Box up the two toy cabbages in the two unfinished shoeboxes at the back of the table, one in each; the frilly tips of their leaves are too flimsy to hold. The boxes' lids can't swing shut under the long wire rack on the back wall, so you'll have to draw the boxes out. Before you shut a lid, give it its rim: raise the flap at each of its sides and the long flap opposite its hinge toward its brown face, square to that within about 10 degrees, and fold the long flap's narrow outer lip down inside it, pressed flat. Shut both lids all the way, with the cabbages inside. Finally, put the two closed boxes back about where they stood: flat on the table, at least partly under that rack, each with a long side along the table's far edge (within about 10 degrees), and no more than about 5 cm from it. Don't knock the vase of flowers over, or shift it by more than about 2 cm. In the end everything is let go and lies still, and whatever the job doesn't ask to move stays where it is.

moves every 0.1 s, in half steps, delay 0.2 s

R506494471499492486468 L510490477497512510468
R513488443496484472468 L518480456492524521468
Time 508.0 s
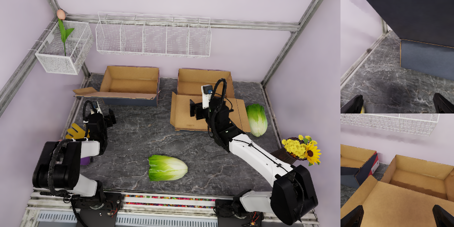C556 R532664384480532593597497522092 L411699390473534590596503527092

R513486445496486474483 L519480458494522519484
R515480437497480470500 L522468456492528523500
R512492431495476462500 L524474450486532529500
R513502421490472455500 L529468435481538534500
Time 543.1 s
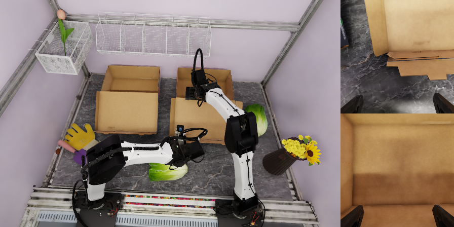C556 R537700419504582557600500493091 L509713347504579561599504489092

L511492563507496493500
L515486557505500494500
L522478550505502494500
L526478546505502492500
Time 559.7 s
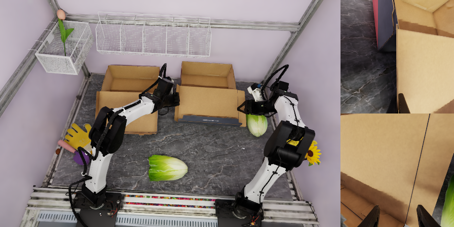C556 R590692390452578541588544519050 L512700409548568555587456479002

L472502458502484548499
R501506508498506502500 L465502461500484546499
R501508514498512504500 L461500465500484544499
R504508518499514506500 L461502469501486538499
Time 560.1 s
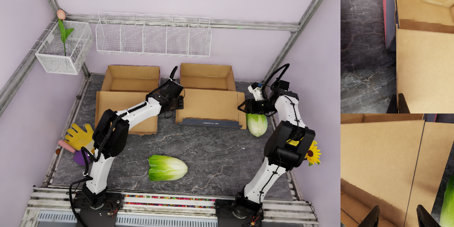C556 R590691391453578542588543519050 L511699404529575559596476484002

R504510518499514506500 L464504475501488532499
R501512516499512506500 L466506479500490528499
R501514516499512506500 L470502480500490526499
R499516514499510506500 L472502480502490524499
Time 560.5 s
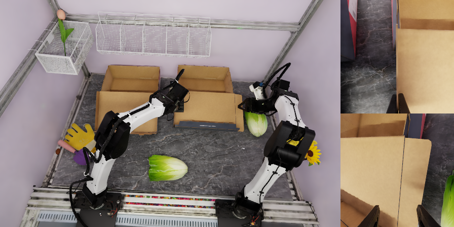C556 R591691393454577545588546511050 L507699401514579560599491489002

R497516514497510506500 L474502478502490524499
R497518510496506504500 L479504484502492520499
R495520506496504504500 L485502487501494514499
R497520506 L489502491501494510499
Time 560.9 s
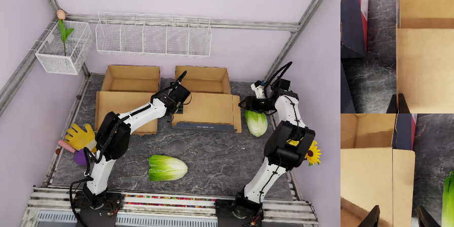C556 R591690394455576547588548507050 L504699399506579561600499492002

R496518504 L493502493501496508499
R496520504 L493504493501496506499
R496520504 L494504495501496506499
R496518502 L494506495501496506499
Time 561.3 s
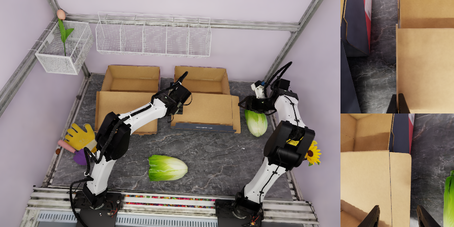C556 R591690395455576547587548506050 L504699399504579561600501492002

R496514500 L494506495501496506499
R498508498 L492508497
R498504498 L492508499
L490508501
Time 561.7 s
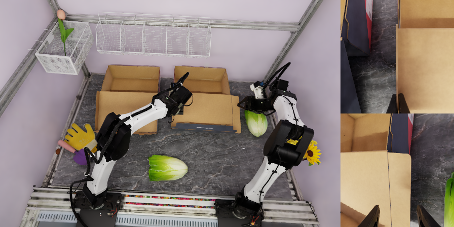C556 R591692395454576547587549506050 L504698398503578562600502493002

L490508501
L492508499
L494508499
L494508499
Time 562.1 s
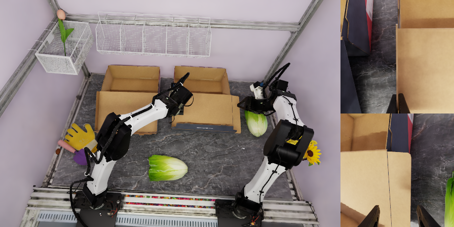C556 R591693395454576546587549506050 L504698398503578562600502493002

R494514504 L494508499
R487528509500498500500 L496508496
R483538513 L496506498
R483542517 L496506498
R484538519 L496506498
R486532521504500498500 L498504498
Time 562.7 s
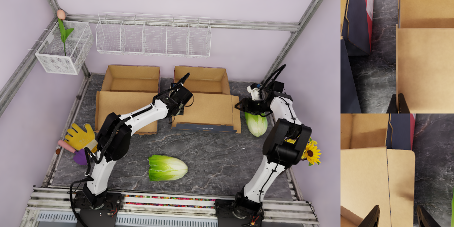C556 R588698396453576545586550507050 L504698398502578562600502494002

R486518519
R485508515504500496500
R493498511502506482500
R499492506501510470500
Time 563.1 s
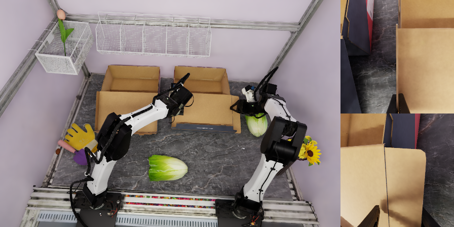C556 R584702398452576545586550508050 L504699398502578562600503494002

R502486502500514458500
R504484498500516452500 L502504496
R502484496500518450500 L504504496
R502484496498518450500 L504504496
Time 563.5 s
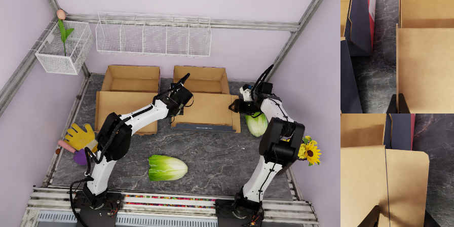C556 R584702399466582546593536504050 L503699398501578563600504495002

R498482496498518450500 L504504496
R494480495498516452500 L504504496
R485478493499514464500 L506504496
R477476492500510476500 L506504496
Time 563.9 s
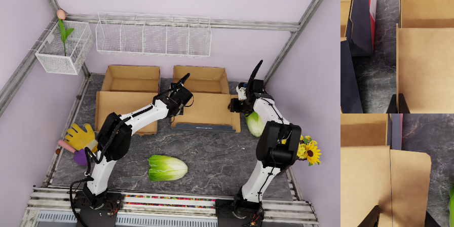C556 R583701399490588547599513497050 L503699398500578563600504495002

R471476490501506486500 L506502496
R471476490501504492500 L504502496
R473476490501504494500 L504502498
R477476492502506496500 L504502498
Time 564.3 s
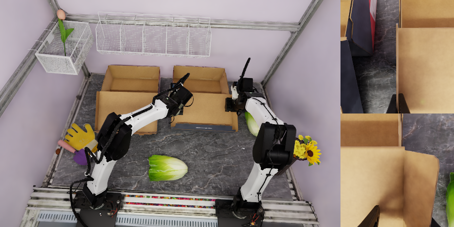C556 R577701399499589546600504496050 L503699398500578563600504495002

R485476491502506496500
R491476493502504496500
R501474492
R511474491
